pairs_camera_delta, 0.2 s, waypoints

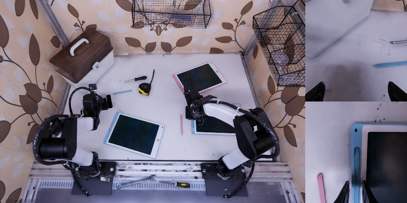R 218 77 974, 4 24 97, 100 4 -5, 17. L -287 -21 996, -4 -46 89, 99 -11 -2, 92. Camera 917, -2 -49 -87

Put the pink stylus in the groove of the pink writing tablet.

R: position x=+0 y=-2 z=-3 rotation rx=+0.0 ry=+0.1 rz=+0.0 grip=-1 | L: position x=+0 y=+0 z=+0
